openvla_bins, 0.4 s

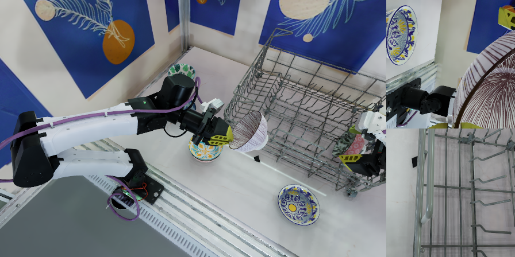R 390 40 522, -46 -2 89, 50 -83 24, 74. L 97 28 561, 90 43 4, 30 -55 -78, 4. Camera 707, -1 -58 -82

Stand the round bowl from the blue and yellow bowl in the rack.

91 137 103 148 103 135 206 128 128 128 128 128 128 0
